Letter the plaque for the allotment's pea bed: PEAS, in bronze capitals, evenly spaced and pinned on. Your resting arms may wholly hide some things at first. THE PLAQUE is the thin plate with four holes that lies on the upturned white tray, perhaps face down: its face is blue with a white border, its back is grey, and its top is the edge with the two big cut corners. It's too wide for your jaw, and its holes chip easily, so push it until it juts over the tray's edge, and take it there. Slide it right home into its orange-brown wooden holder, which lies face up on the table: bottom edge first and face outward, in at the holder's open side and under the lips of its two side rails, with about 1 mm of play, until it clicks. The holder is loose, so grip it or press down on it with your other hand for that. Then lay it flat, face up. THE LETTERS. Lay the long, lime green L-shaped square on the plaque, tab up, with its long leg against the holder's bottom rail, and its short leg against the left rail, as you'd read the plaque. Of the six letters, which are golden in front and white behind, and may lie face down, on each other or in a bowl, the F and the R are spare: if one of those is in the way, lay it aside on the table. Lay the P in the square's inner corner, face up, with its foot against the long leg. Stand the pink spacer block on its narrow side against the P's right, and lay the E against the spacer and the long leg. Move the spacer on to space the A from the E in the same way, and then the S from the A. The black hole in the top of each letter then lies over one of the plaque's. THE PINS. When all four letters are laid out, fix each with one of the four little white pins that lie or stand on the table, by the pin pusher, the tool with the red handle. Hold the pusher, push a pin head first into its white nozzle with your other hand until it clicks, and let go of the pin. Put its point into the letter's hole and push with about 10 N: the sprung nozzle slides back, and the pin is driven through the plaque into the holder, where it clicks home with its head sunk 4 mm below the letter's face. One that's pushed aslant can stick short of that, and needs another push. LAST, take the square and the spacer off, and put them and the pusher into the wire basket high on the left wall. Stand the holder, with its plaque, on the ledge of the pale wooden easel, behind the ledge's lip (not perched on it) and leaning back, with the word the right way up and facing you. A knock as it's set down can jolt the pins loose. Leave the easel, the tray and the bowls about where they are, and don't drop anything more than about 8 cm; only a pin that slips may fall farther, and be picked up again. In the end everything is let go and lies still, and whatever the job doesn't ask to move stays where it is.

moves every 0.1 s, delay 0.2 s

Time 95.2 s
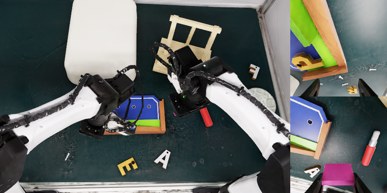C567 R536684321499600505591499541047 L472695308482598500471495404064

R473500505499480500490 L526486479502518488500
R470501504498479499490 L527487475501519488500
R474501504499482500490 L524488481502515488500
R469504504499480500490 L527486476501518487500
R468505503499479499490 L527486473501519487500
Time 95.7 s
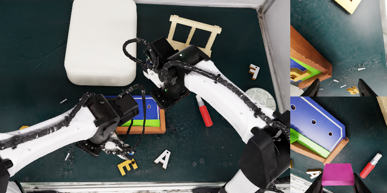C567 R523683325498600505577498564047 L475693295484599500450492414064

R472504503499483500490 L525488479501515487500
R467507501499480500490 L526488474500517487500
R467508499498479499490 L526488472499518487500
R472506501499483500490 L525489479500515488500
R469509498499481500490 L526488475499517487500
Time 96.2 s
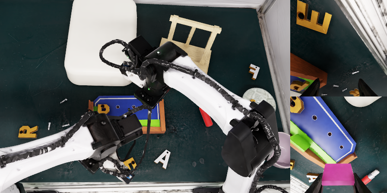C567 R511684327497600505561498579047 L477692284486599501434491426064

R468511495498479499490 L525489473498519487500
R460514496499475500490 L525489472498522487500
R459517494499474500490 L526489473497523486500
R473515493498480499490 L524489483498517487500
R478513494499482500490 L523490491498511487500
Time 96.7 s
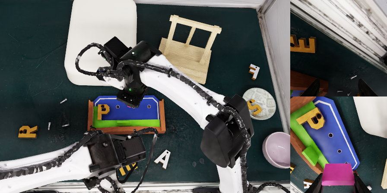C567 R497687327496600506539496592047 L480692274488599500418491443064

R481512495499483500490 L523490495499507488500
R481512494499484500490 L522490496499505488500
R481513494499486500490 L522490497500503488500
R485513495499487500490 L522490497500503488500
R488512496499488500490 L521491498500502489500
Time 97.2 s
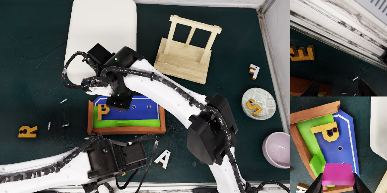C567 R489691325496600505519496598047 L480691271489599499413490452064

R488512498499489501490 L517493499500501491500
R488512498500489501490 L513495501500501494500
R488512497500489501490 L508496501501500496500
R488512497499489501490 L505497501
R490511497499491501490
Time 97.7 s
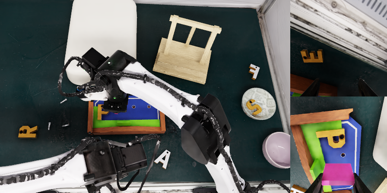C567 R486694324496600504507496600047 L485689270498600499411498454064

R492510498499494501490
R493507498499496501490
R494506497499497501490
R494506497499497501490
R494506497
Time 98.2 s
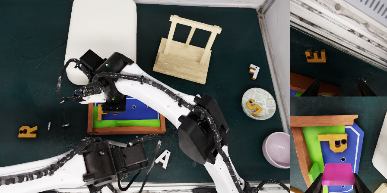C567 R485695324495600504501496600047 L486689270500600500411500454064

R495506497
R497505497
R498502498
hold
hold
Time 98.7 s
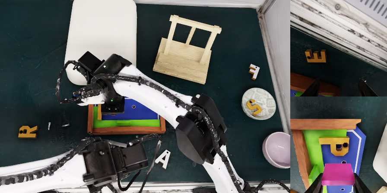C567 R484696323495600504498496600047 L486689270500600500411500454063

hold
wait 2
R500506498499500499490
R499510498498500498490
R499512497498499497490
R498512498498500497490
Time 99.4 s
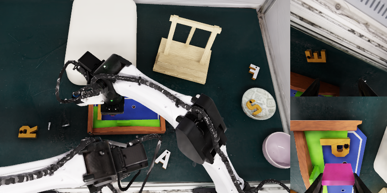C567 R483697323495600503498497600047 L486689270500600500411500454063

R497508499
R497504500
hold
hold
R498500500
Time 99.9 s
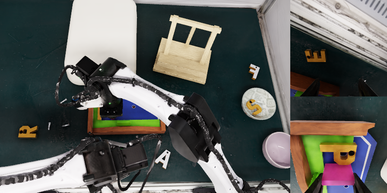C567 R483702322498600500497500600047 L486689270500600500411500454063

R496500499
R495500498
R495500498
R497499499
R498499501
R498499501
R498499501
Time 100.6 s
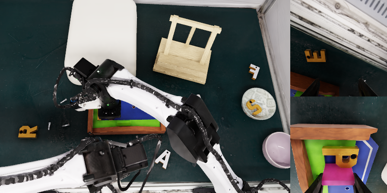C567 R482702321498600500497500600047 L486689270500600500411500454063

R498499501
R498499501
hold
hold
hold
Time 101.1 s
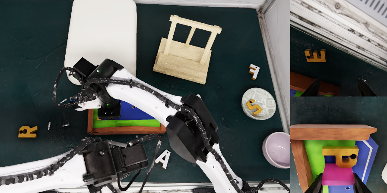C567 R482702321498600500498500600047 L486689270500600500411500454063

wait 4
R499499501500500501514 L508512505500500499512
R499499501500500501511 L517523510500500498512
R499499500500500501510 L516523509500500498507
R502500498 L522529512500500498500
R506501497 L526531515501500496500
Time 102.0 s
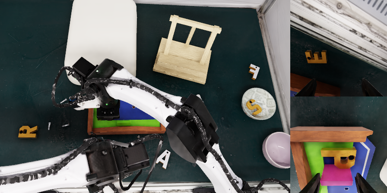C567 R480702322497600502498498600058 L488691271500600500411500454074

R506501496 L521527513
R506501496 L526526516501500496500
R506501497 L531523519502500494500
R506495497 L525519516501500495500
R505488498501500500500 L518512512501501496500
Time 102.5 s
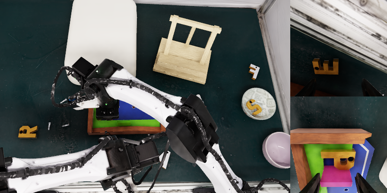C567 R480702321496600501498499600058 L495700275501600500412501453075

R504479499502500502500 L510505507501501496500
R503470500504500504500 L506503505
R516464500504504505500 L503504504
R529462500504507504500 L502505504
R538466500503510503500 L501504503
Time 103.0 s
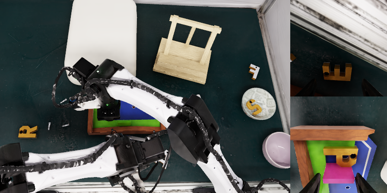C567 R481700320496600501498499600058 L499703277505600502412505453075

R541473506503513503500 L500505501
R543481507503514502500 L499505499
R543485505503513502500 L498504499
R542487505504513502500 L497503498
R541488506504513503500 L497502498
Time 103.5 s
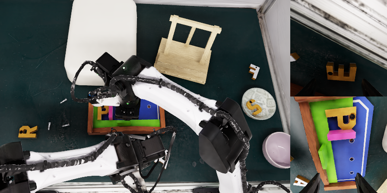C567 R497691319496600502510499600058 L501703279506600502412507454075

R541488507505513503500 L498501499
R541490507505513503500 L499500499
R542492507504513503500
R542493507504512502500
R542495508504512502500
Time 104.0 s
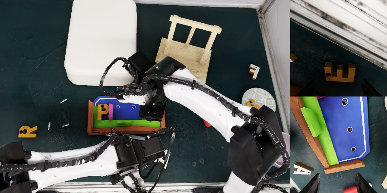C567 R515690319497600502526499597058 L500704279506600502412506454075

R542497507504512502500
R542498507504512502500
R542499508504512502500
R541500509504511501500
R538500508504510501500
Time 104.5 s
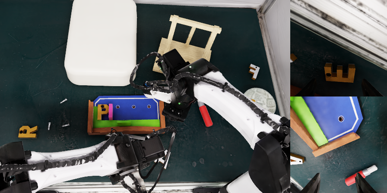C567 R534690320497600503543499590058 L500704278506600502412506454075

R527499507504506501500
R523500507504505501500
R519500508505504501500
R520500508504504501500
R518499508504504501500
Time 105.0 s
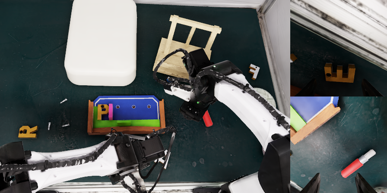C567 R547692322497600504555498583058 L500704278506600502412506454075

R514498508504503501500
R512498507504502501500
R510498506504502501500
R510498505504502501500
R510498505504502500500
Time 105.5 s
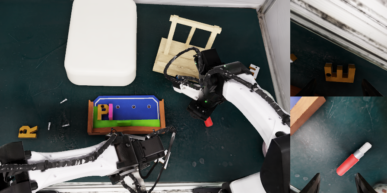C567 R553694323498600504561498579058 L500704278506600502412506454075

R510497505503502500500
R507496505503501500500
R506496505503500500500
R504496504503499500500
R503496504503499500500
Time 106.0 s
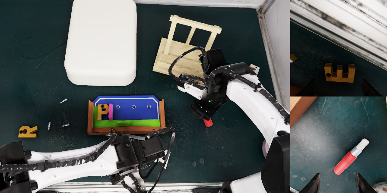C567 R555695324498600505563498577058 L500704278506600502412506454075

R503496504503499500500
R503496504503500500500
R503496504503500500500
R502497503
R501498501
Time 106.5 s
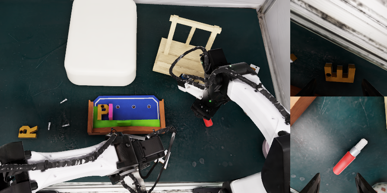C567 R556694324497600506563497578058 L500704278506600502412506454075

hold
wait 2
L501504499500500502500
L501508498499500503500
L501508499
L503508499499500503500
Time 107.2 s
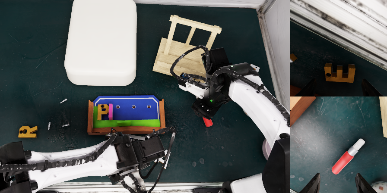C567 R556693325497600507563496578058 L500704278505600502412505454075

L504507500
L505507500499500502500
L505507500
L506507500500500502500
L506504500
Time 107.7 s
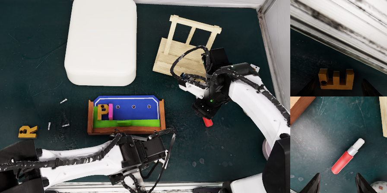C567 R556693325497600507563496578058 L499708278501600500411501454075

L506501500
L506499500
L505499500
L505499500
L505499500
L504499501
L502500500
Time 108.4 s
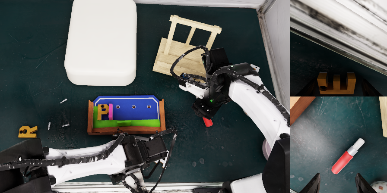C567 R556693325497600507563496578058 L500710278500600499411499453075

hold
hold
hold
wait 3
L500500501500500500460
L500500501500500500460
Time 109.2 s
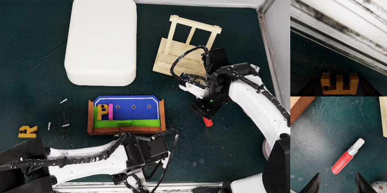C567 R556693325497600507563496578058 L501710278500600500412500453075

L500500501500500500460
L500500501500500500460
L500500501500500500460
L500500501500500500460
hold
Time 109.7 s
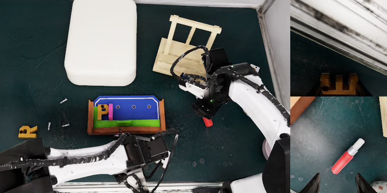C567 R556693325497600507563496578058 L501710278500600500412500453053

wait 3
L500496500500501499490
L500493500501501498490
L500485499501500495490
L499478499502500493490
L498465506502493493490
L496456512501486494490
L493458521500480496490
L493460529500476497490
L490466531499475498490
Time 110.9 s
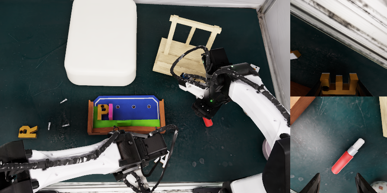C567 R556693325497600507563496578058 L501701281505600502415506448053

L489470532499475498490
L489474533499475498490
L490478534499475498490
L491482534498476498490
L492487534498476499490
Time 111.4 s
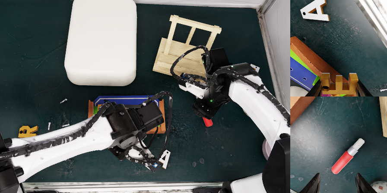C567 R556693325497600507563496578058 L499689295508600504435508424053

L492493534497476499490
L492495534498476499490
L493497534498475498490
L494498533498475498490
L495503531498476497490
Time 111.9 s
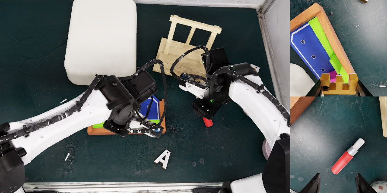C567 R556693325497600507563496578058 L496685311508599506461509408053

L496506527499478497490
L497507521499482498490
L500508516500485497490
L503508513501488497490
L503508511501490496490
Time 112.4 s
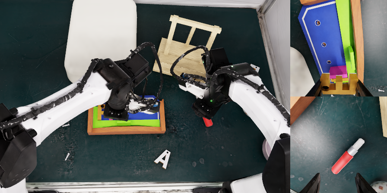C567 R556693325497600507563496578058 L492688321506600505486506401053

L502509510501491497490
L501510509501492497490
L500511508501492498490
L500512507500493498490
L500512507500493498490
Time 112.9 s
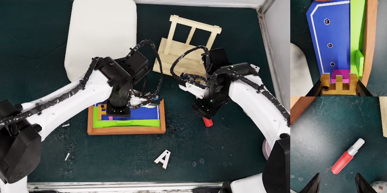C567 R556693325497600507563496578058 L492690324507600507496507400053

L499510506501494498490
L499507504501496498490
L499504503501497499490
L500502503
L500502503
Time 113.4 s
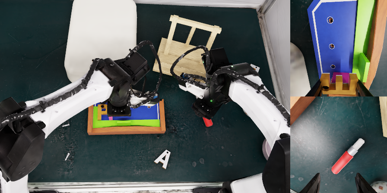C567 R556693325497600507563496578058 L492693325507600507501507400053

L500502503
L499502503
L499502502
hold
hold
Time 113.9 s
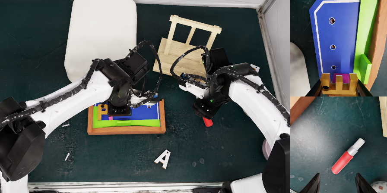C567 R556693325497600507563496578058 L492693326508599507503507400053

hold
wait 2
L499505499498500501490
L499511500497500502490
L499517500496501503490
L499522499495501504490
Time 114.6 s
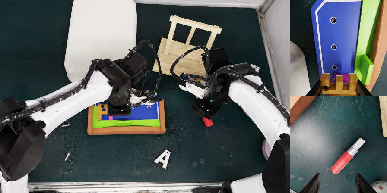C567 R556693325497600507563496578058 L492694326508599508503507400053

L500520499496501504490
L501516500496501503490
L501512501497501502490
L502509501
L502506502499501501490
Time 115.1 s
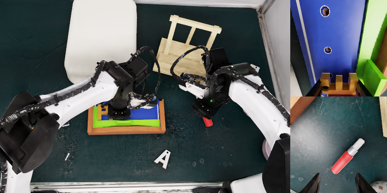C567 R556693325497600507563496578058 L491703325502600501504501400053

L502503502
L502502502
L502501502
L501500500
L499500499499501500490
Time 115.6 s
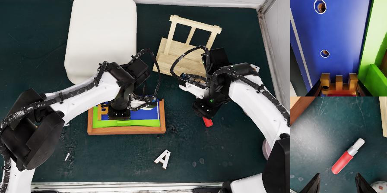C567 R556693325497600507563496578058 L491705325501600500504500400053

L498500498
L496500497498501501490
L497501497
L497500497
L497501497
L497501497
L497500497
L497500497
L498500498
L498500498
L498500498
L500500498
L500500497
L500500498
L500500498
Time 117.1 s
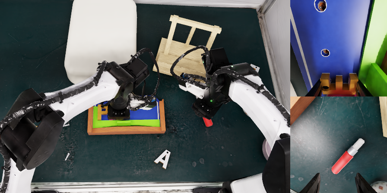C567 R556693325497600507563496578058 L490705325501600499503499400053

L500500498
L499500498
L499500498
L499500496
L499500494
L499500494
L499500495
L498500495
L498500496
L498500496
L498500496
L498500496
L498500496
L498501496
L498501497
L498500498
L498500498
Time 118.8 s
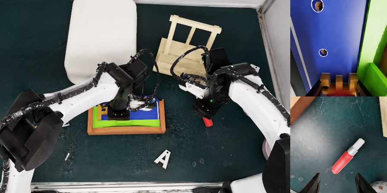C567 R556693325497600507563496578058 L490705325501600500503500400053

L498500498
L498500498
L498500498
L498500498
L498500498
L498500498
L498500498
L498500498
L499500499
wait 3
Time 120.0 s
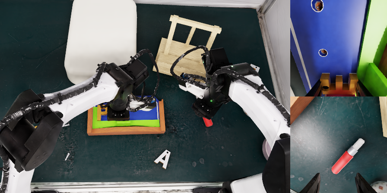C567 R556693325497600507563496578058 L490705324501600499504499400053

hold
L500500500500501500514
L500500500500501500508
L500500501500501500507
L502501501
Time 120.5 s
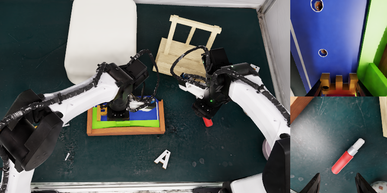C567 R556693325497600507563496578058 L489705324500600499504499400058

L503501502
L503501503
L503501503
L503501503
L504501503501500499500
L504501503
L504500503
L504494503502499498500
L503487503504499496500
L503477503506499494500
L503467503508499492500
L505462504508499492500
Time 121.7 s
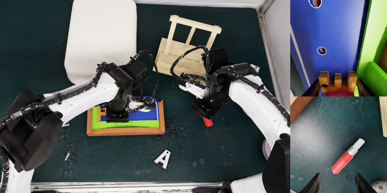C567 R556693325497600507563496578058 L489705323499600498504498400061

L506462506507499493500
L500473506505499495506
L496481507505500496506
L494484507505500495500
L493485507505499495500
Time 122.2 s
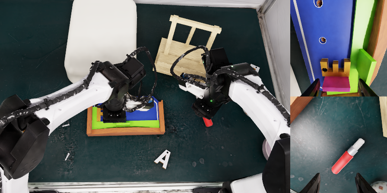C567 R556693325497600507563496578058 L487698322501600500503500400063

L493486509505499495500
L495487510505498495500
L495487510506499495500
L496487510506499494500
L498487511506498494500
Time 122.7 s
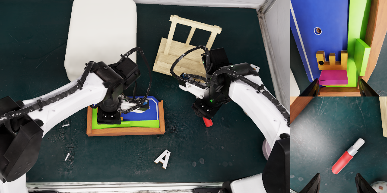C567 R556693325497600507563496578058 L483698320500600499501499400066

L502486512507498494500
L505487513507498494500
L506487512507498494500
L506486513507498494500
L506487513507498494500
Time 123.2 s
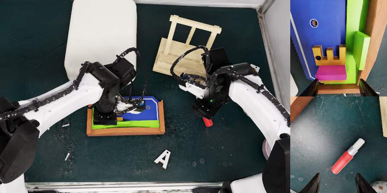C567 R556693325497600507563496578058 L481698320499600498501498400066

L505488511506498494500
L504492509504498496500
L502498505502499498500
L502501502
hold
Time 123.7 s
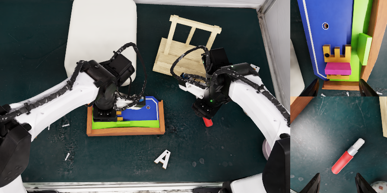C567 R556693325497600507563496578058 L482694322504600504502503400066

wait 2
L502506500498499501500
L503510500498498502500
L503511500498498502500
L503513500497498502500
L503513501497499502500
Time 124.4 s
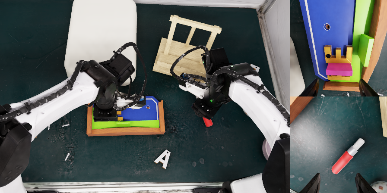C567 R556693325497600507563496578058 L482695322504600504503504400066

L503513501497500502500
L504511501498500502500
L504510501498500502500
L504510501498500502500
L504509501
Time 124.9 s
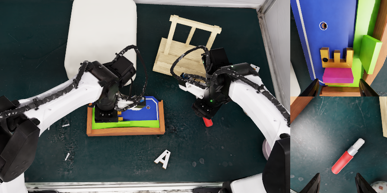C567 R556693325497600507563496578058 L482699322502600501504501400066

L503507501
L503505501
L503503501
L503504500
L503504500
